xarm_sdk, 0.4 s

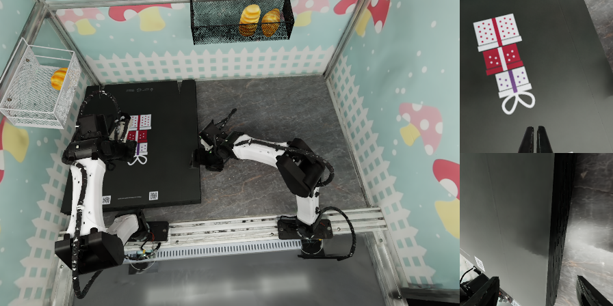R 231 91 73, -4 57 -82, 7 -82 -57, 71. L 250 318 199, 51 -13 -85, -23 -97 1, 0. Camera -166 -7 965, 46 -2 -89, -2 -100 1
right.set_servo_cartesian([231.3, 90.8, 72.9, -145.1, -0.3, 4.7])
right.set_gripper_position(651)
left.set_servo_cartesian([250.3, 317.9, 199.0, 179.3, -31.9, -12.7])
left.set_gripper_position(0)

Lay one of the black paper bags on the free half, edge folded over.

right.set_servo_cartesian([225.9, 90.4, 71.3, -145.2, 0.9, 5.0])
right.set_gripper_position(661)
left.set_servo_cartesian([250.2, 318.0, 198.8, 179.3, -31.9, -12.6])
left.set_gripper_position(3)
